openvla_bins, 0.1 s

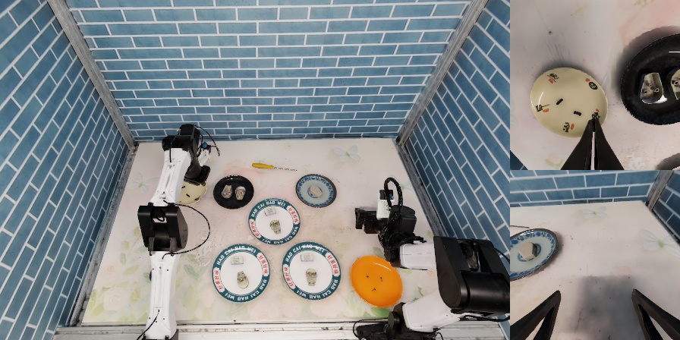R 397 140 964, -2 -35 94, 100 0 2, 93. L -205 44 1014, 2 48 88, 94 29 -18, 4. Camera 899, -1 -62 -79

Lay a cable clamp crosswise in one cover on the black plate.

128 128 128 128 128 128 255 144 135 128 125 142 155 0
